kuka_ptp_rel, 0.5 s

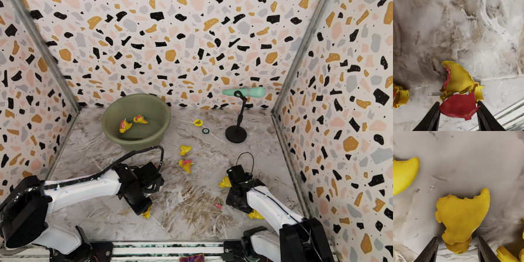R joints 16 64 27 -44 8 40, 173 -282 16, 20 -10 -98, -43 -90 1, 48. L joints -51 86 53 -56 0 -4, 152 114 53, 2 -3 -100, -73 -68 1, 44. Camera -161 -72 876, 65 -4 -76, -2 -100 3

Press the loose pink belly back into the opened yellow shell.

R: PTP_REL {A1 0.00, A2 -0.10, A3 0.00, A4 0.00, A5 0.00, A6 0.00}
R: GRIP(48.4)
L: PTP_REL {A1 0.44, A2 2.59, A3 -1.08, A4 1.66, A5 -0.47, A6 0.33}
L: GRIP(0.0)
